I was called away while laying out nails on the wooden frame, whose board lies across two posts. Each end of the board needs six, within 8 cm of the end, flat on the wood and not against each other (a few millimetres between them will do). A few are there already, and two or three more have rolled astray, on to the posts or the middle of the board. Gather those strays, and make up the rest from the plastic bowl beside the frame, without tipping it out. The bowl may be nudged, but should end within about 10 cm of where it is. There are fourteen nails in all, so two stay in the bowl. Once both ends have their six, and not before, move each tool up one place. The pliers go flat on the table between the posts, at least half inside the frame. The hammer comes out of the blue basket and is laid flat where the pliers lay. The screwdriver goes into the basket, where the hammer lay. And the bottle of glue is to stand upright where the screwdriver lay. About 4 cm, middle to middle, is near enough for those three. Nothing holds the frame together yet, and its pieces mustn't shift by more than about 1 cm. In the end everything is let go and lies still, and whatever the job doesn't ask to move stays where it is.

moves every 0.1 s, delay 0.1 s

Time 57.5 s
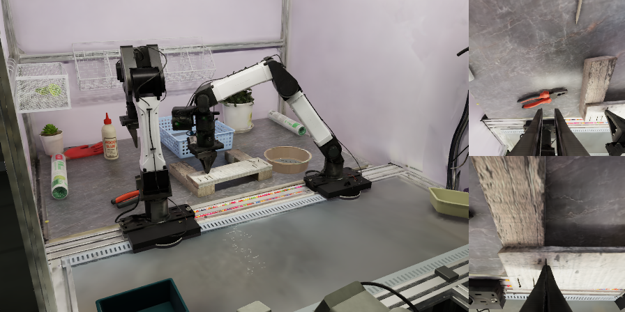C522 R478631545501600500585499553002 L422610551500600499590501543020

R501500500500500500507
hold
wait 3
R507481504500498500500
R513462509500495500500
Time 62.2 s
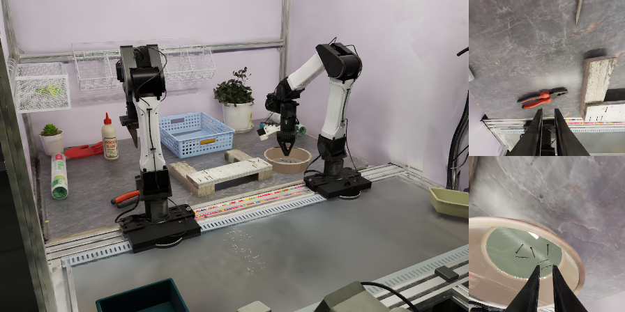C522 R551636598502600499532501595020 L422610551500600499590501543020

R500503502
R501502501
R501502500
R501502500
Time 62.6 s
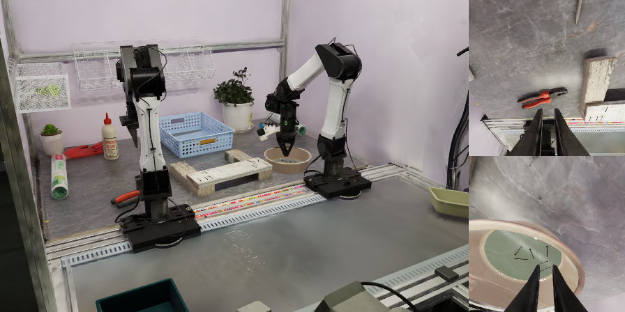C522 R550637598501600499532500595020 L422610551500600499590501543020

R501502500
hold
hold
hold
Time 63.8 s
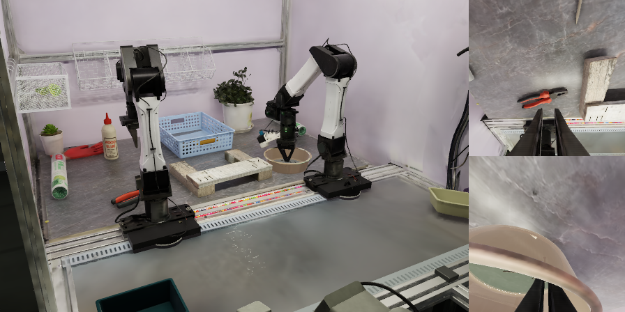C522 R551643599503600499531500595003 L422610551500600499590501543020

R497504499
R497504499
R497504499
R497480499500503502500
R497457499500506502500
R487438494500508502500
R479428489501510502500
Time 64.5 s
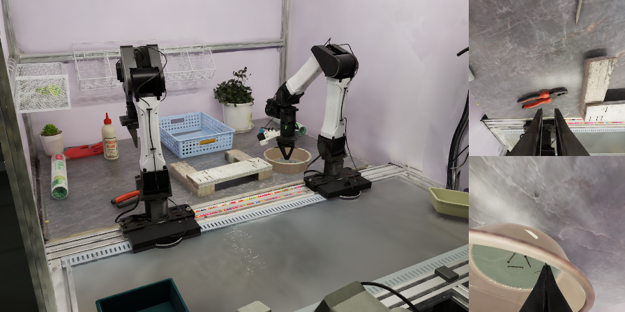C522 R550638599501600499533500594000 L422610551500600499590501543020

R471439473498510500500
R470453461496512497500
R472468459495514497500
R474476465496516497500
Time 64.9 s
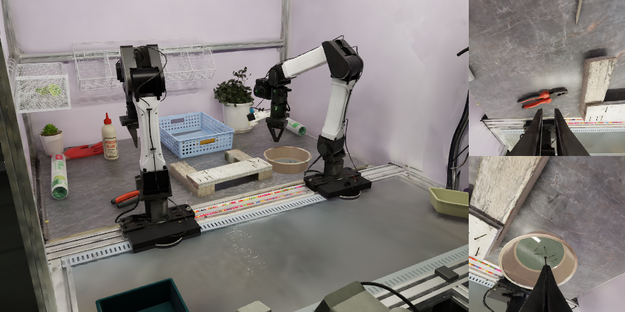C522 R538621594498600502536499593000 L422610551500600499590501543020

R475486470497517497500
R472492473498517498500
R470495474499516499500
R468496475500516500500
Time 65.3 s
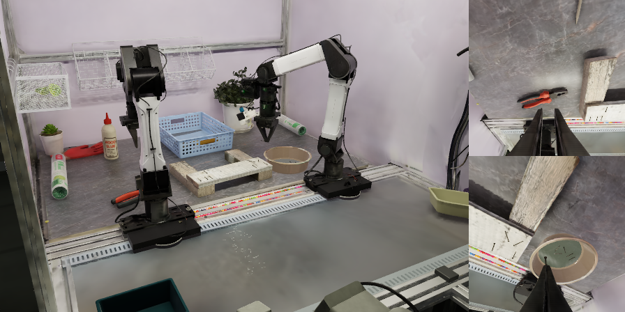C522 R529618584501600499546500589000 L422610551500600499590501543020

R466496476501516501500
R465496476501515501500
R463496477501515502500
R462497478502515502500
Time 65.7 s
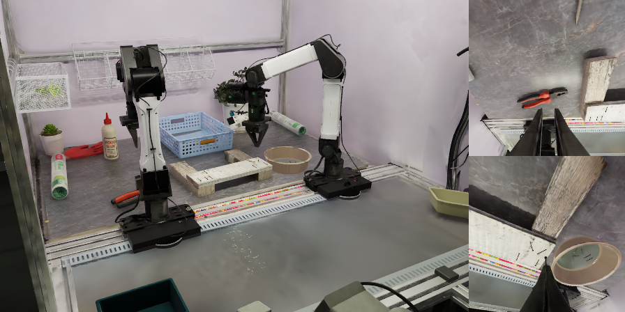C522 R519620575503600498554500584000 L422610551500600499590501543020

R461497478502515503500
R461497477502515503500
R461497478501515503500
R462497477501514502500
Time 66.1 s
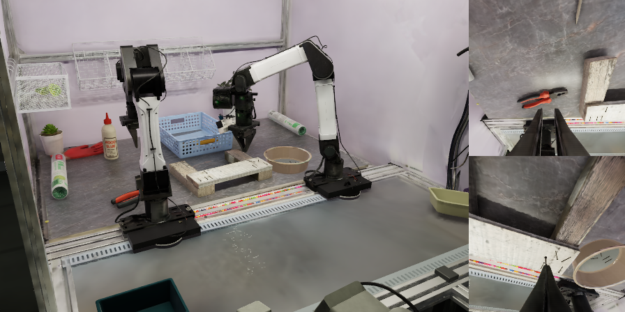C522 R508621567503600499562499578000 L422610551500600499590501543020

R462497477501514502500
R463497476501513502500
R464498475501513501500
R466498475501513501500
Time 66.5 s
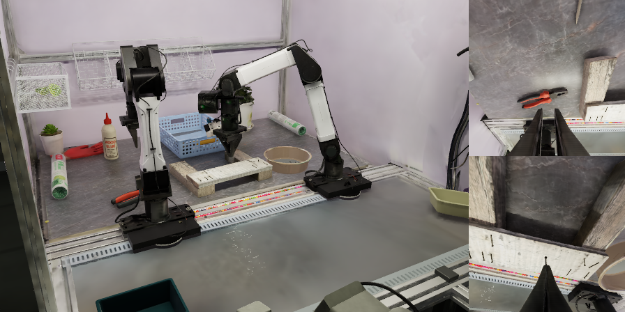C522 R494623558501600498570500571000 L422610551500600499590501543020

R467498475501513500500
R469498475501513499500
R469498475501513499500
R472499476501513499500
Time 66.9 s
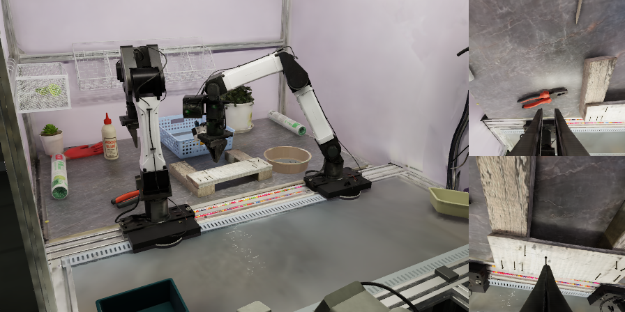C522 R484624550500600498576501565000 L422610551500600499590501543020

R483498483501510498500
R487498486501509498500
R488499488501509498500
R486500487502508498500
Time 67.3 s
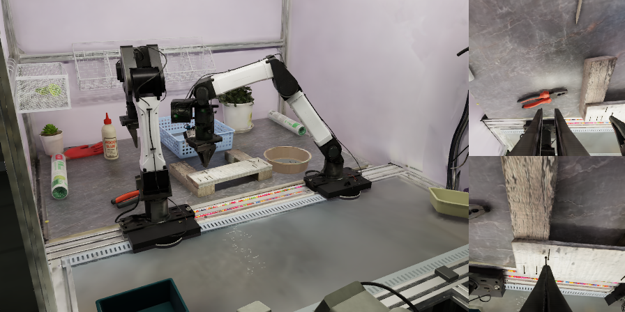C522 R475626544500600498582501557000 L422610551500600499590501543020

R489500487502506498500
R495503491502505498500
R500503495502504498500
R501504498502503499500
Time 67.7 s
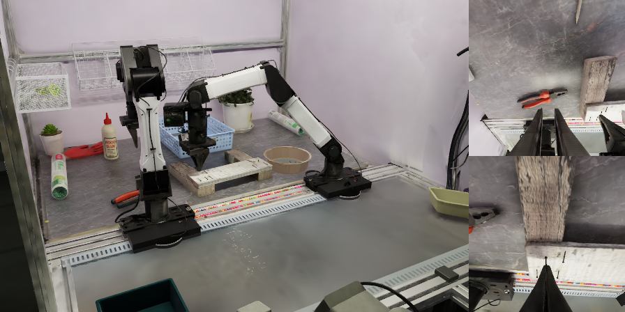C522 R472628541500600498584501554000 L422610551500600499590501543020

R499506497
R499508497
R499510497
R499510497
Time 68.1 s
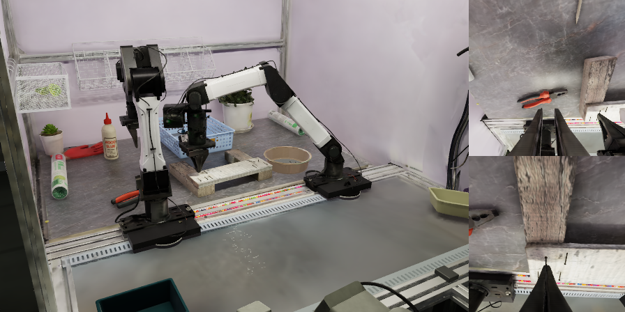C522 R472629541500600498585501553000 L422610551500600499590501543020

R499507497
R500505498
R501502498
R501502498
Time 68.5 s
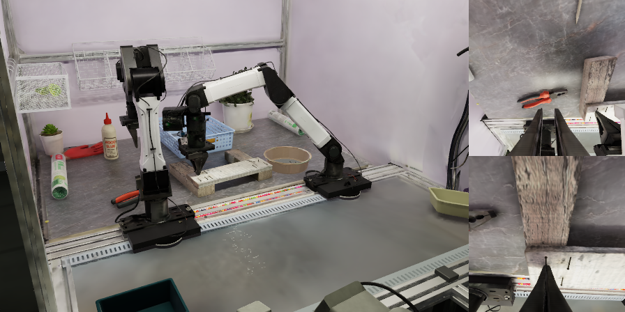C522 R471631541500600498585501553000 L422610551500600499590501543020

R502501498
R502501498
R502501499
R501501501
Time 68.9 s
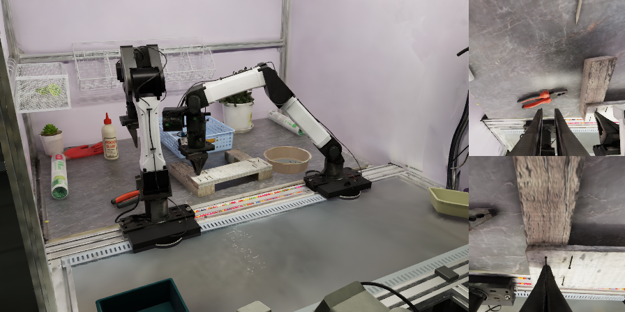C522 R471631540500600498585501553000 L422610551500600499590501543020

R501501502
R501501502
R501499502
R501498501
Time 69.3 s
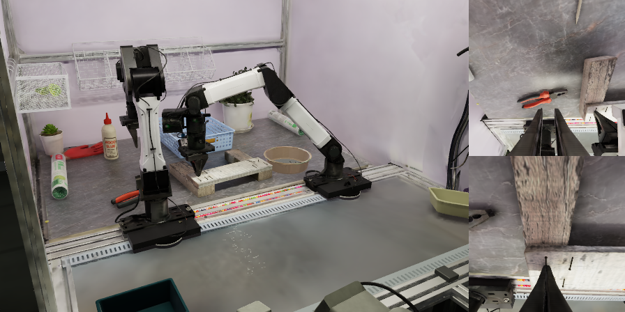C522 R471631540501600500585499553000 L422610551500600499590501543020

hold
hold
hold
hold
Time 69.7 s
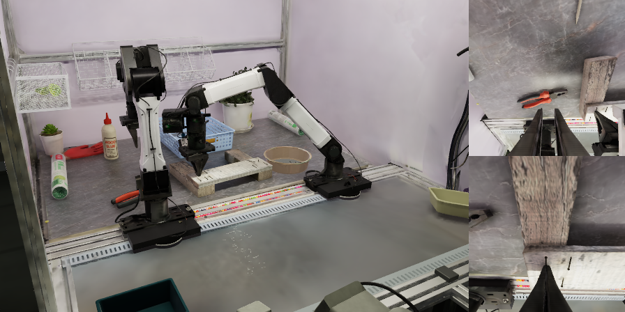C522 R472631540501600500585499553000 L422610551500600499590501543020

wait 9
R499499500499500500514
R499499500499500500510
R499499500499500500507
R499499499
hold
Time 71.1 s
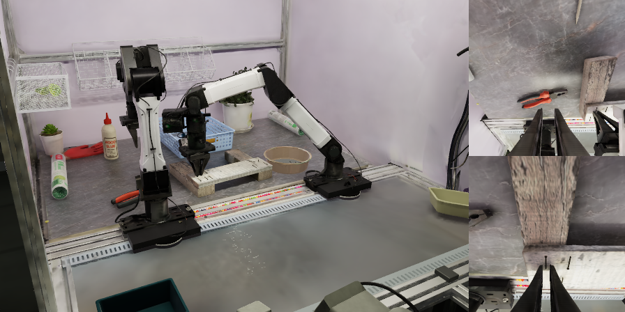C522 R472631540502600500585499553011 L422610551500600499590501543020

hold
hold
R506482503500501500500
R513463507500502500500
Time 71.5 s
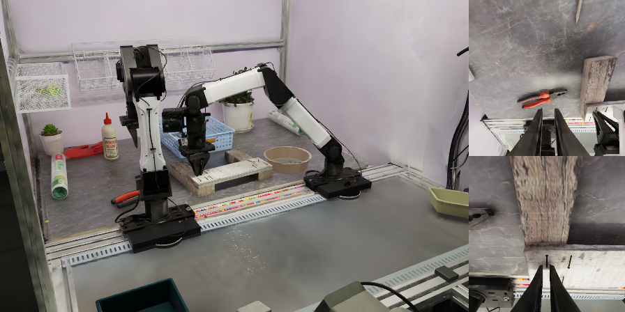C522 R472631540502600500585499553011 L422610551500600499590501543020

R522459512500503500500
R529458518500504502500
R534464522500505502500
R537474523500505500500
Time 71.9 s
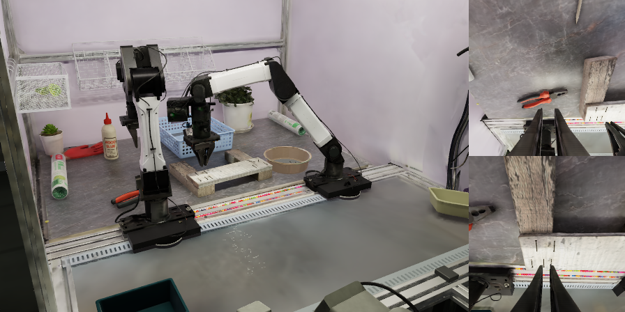C522 R477621543502600499586499551011 L422610551500600499590501543020

R536485522500504500500
R537492522500504500500
R536496522500504501500
R532497522500503503500
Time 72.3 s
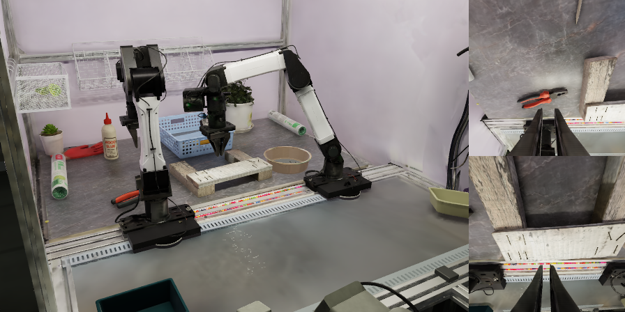C522 R490617550505600499589496546011 L422610551500600499590501543020

R530499521501503504500
R529501521501502504500
R529502521501502504500
R529503522501502504500
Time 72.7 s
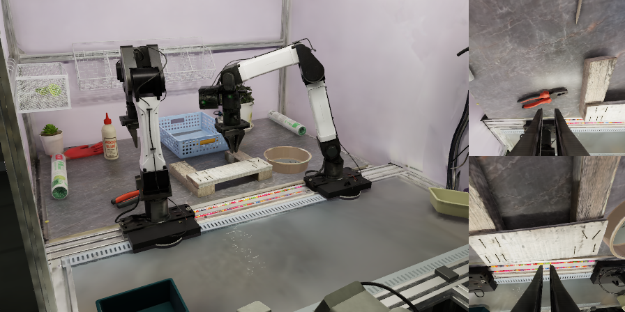C522 R501617556505600499591496542011 L422610551500600499590501543020

R530504522501503504500
R531504522501503504500
R531504522501502504500
R531504522501502503500
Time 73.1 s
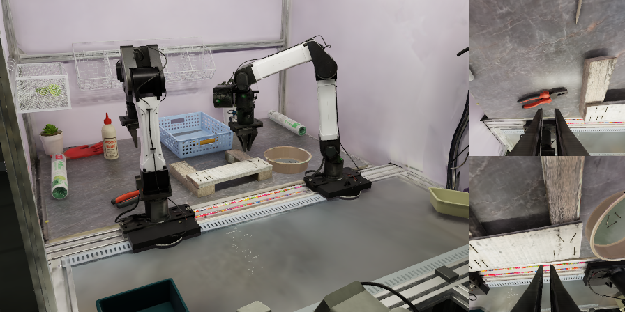C522 R512618563504600498593497537011 L422610551500600499590501543020

R531505522501501503500
R532506521501501503500
R533506521501501502500
R532506520501501502500
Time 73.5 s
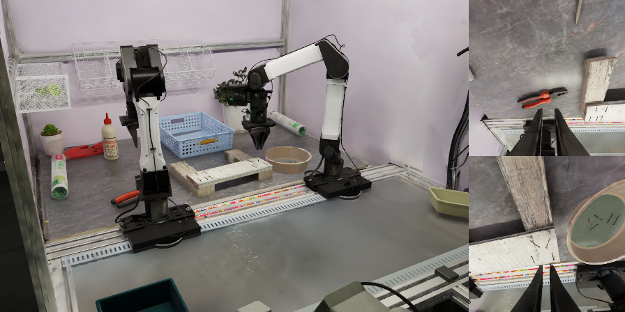C522 R523620570503600498594498533011 L422610551500600499590501543020

R532506520501501502500
R533507520
R534507520501500502500
R533507520502500502500
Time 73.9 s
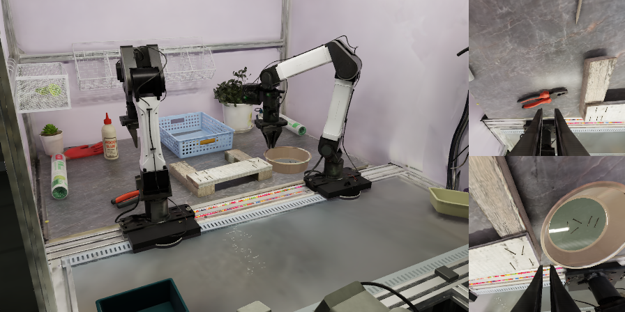C522 R534621577502600498596498528011 L422610551500600499590501543020

R534508519502500502500
R533508519501499501500
R534508520501499501500
R533508520501499501500
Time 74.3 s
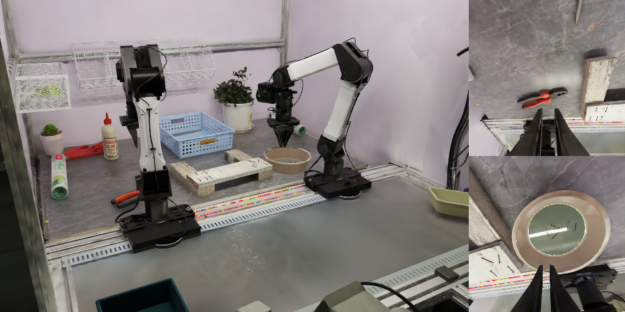C522 R545622583501600498597499523011 L422610551500600499590501543020

R534510518
R532510517502498501500
R521509512502496501500
R512515507502496501500
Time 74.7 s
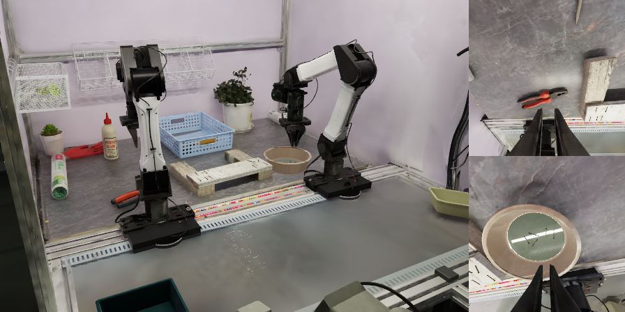C522 R556624590501600497598499519011 L422610551500600499590501543020

R506521505502497501500
R506524503
R504519504
R501517505
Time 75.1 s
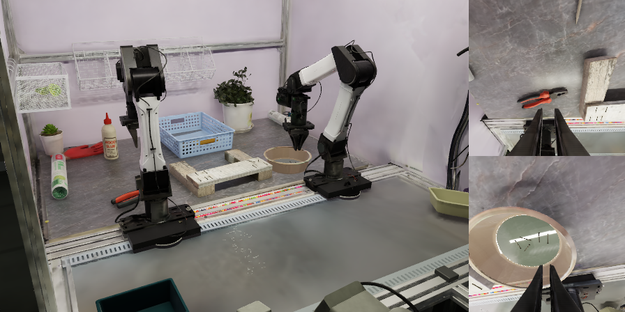C522 R559629590501600497598500521011 L422610551500600499590501543020

R500516504
R501516502
R501516501
R501515501
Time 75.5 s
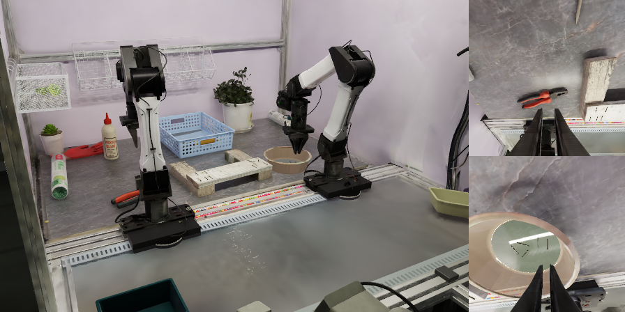C522 R559633591501600498598500521011 L422610551500600499590501543020

R501515501
R501513501
R501510501
R502508500
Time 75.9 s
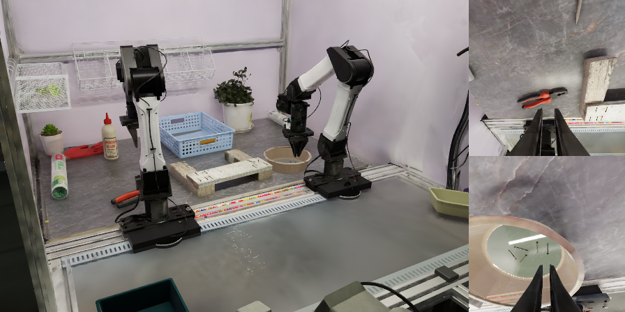C522 R559635591501600498598500521011 L422610551500600499590501543020

R502507499
R503506498
R502506499
R502506499
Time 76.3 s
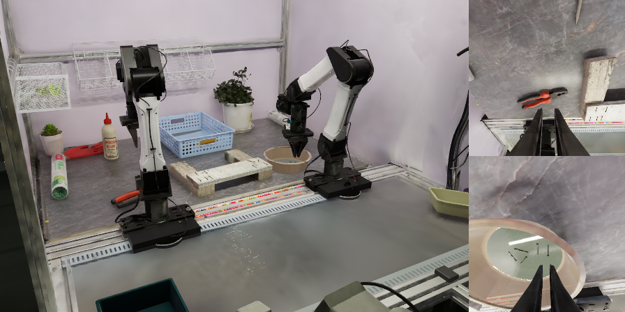C522 R559636592500600499598500522011 L422610551500600499590501543020

R502504499
R501502499
hold
hold
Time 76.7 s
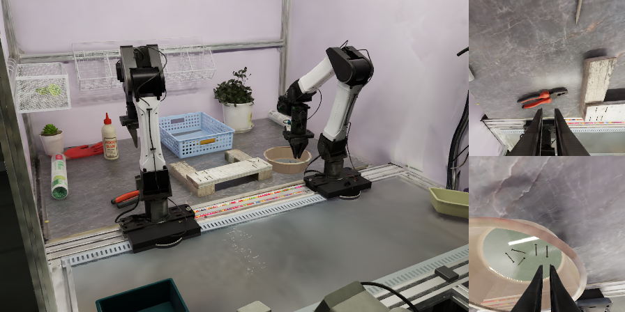C522 R559637591500600499598500521011 L422610551500600499590501543020

hold
hold
R500510502
R499521505
R499523505
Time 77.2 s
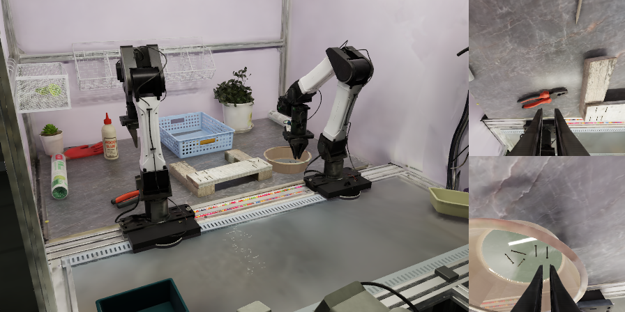C522 R559639591500600499598500522011 L422610551500600499590501543020

R498519505
R496508507503500502489
R497504505502500502489
R499505505
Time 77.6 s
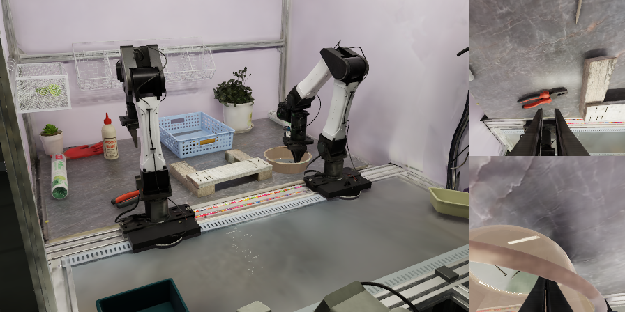C522 R559643591501600497598500522000 L422610551500600499590501543020

R500504504
R500504504
R500481504502499500500
R500459504502498500500
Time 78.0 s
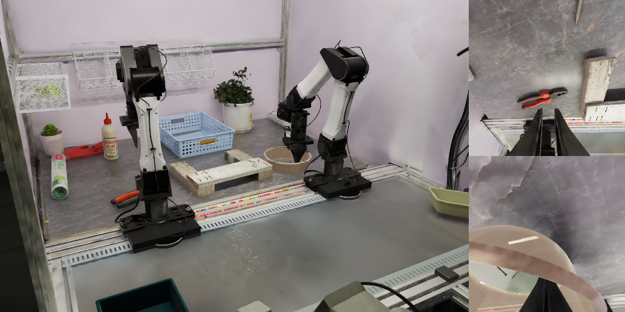C522 R559643591500600497598501522000 L422610551500600499590501543020

R491440501502497500500
R485432494502496500500
R476444478498496497500
R470457465495498496500
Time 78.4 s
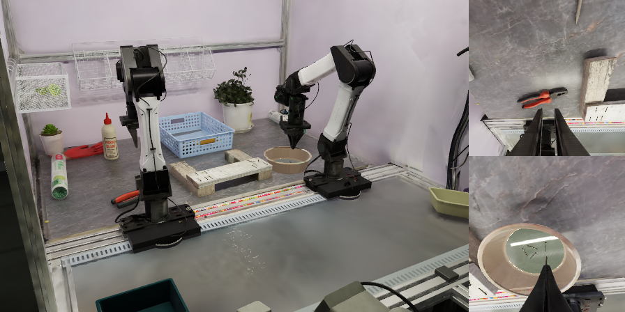C522 R552624593496600503596503528000 L422610551500600499590501543020

R470470465495501495500
R473478471496503496500
R475488476498505496500
R473493478499504497500
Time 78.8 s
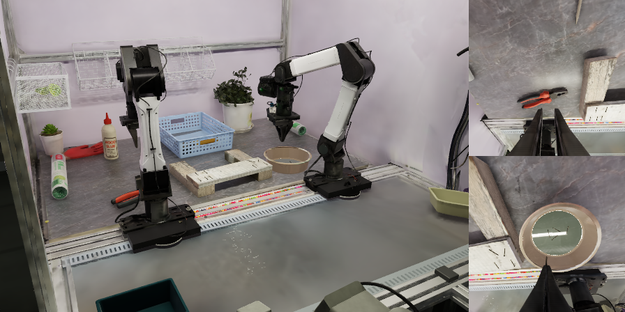C522 R542618584498600500594502534000 L422610551500600499590501543020

R469496479500503498500
R467498482501503499500
R465498483501503500500
R463499484502503500500
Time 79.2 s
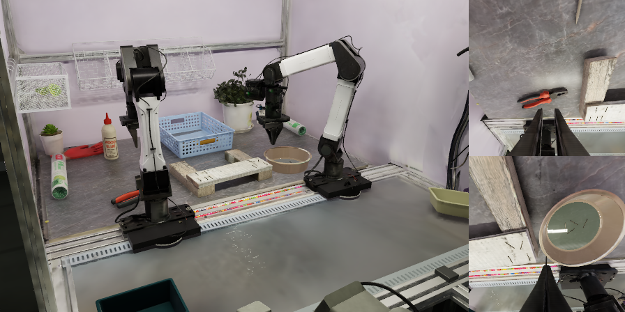C522 R533618576501600498593500537000 L422610551500600499590501543020

R461499484502502501500
R461499483502502502500
R461499483502502502500
R461499483502502502500
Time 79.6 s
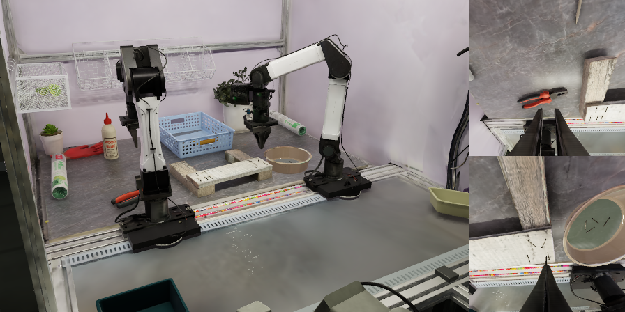C522 R521619568503600498592499540000 L422610551500600499590501543020

R460499482502501502500
R460500482502501502500
R461500481502500502500
R461500482
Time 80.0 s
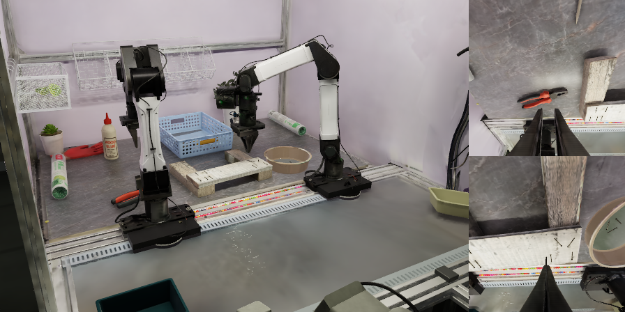C522 R511620563502600498591499542000 L422610551500600499590501543020

R461500481501500501500
R462500481501500501500
R463501480501499500500
R466501479
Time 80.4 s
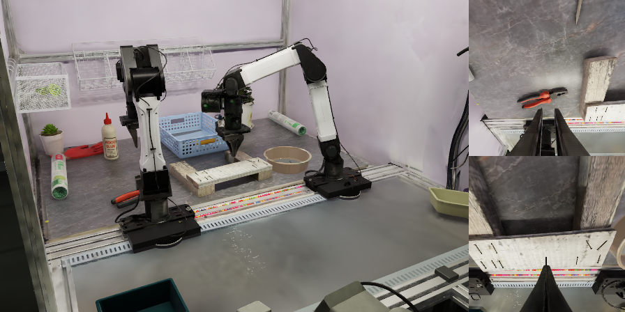C522 R498622556500600499589500545000 L422610551500600499590501543020

R467502479501499499500
R468502479
R469502479501499498500
R469503478501499498500
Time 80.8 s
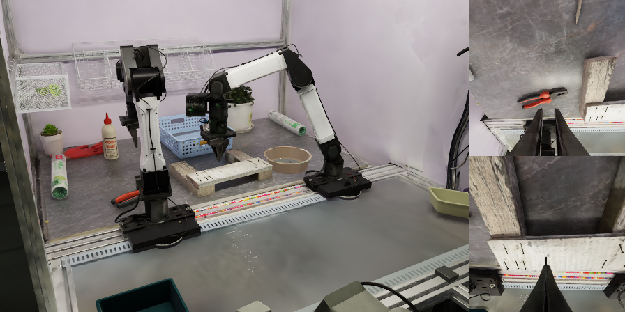C522 R484623549499600499587502549000 L422610551500600499590501543020

R470503478501498498500
R473504479501499497500
R484503485501500497500
R488504487501500496500
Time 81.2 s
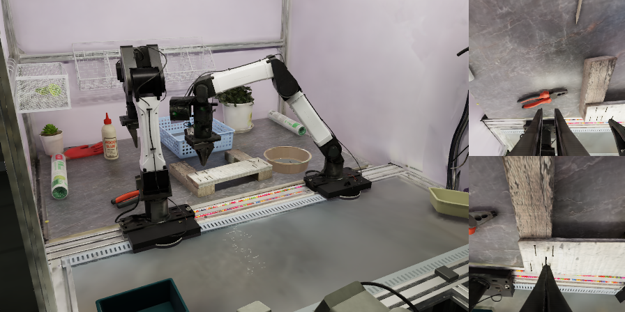C522 R473624542498600499586503552000 L422610551500600499590501543020

R491505489501500496500
R487505488501500497500
R491507489501500497500
R497509491501500496500
